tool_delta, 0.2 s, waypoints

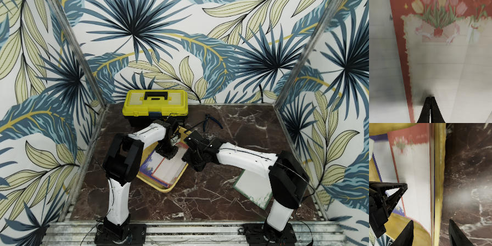R 23 784 387, -38 90 22, 77 45 -46, 46. L -72 851 448, 10 99 -6, 86 -12 -49, 0. Camera 883, 1 78 62, 100 -1 0

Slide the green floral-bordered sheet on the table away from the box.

R502499500500500500501 L495521508489497501500
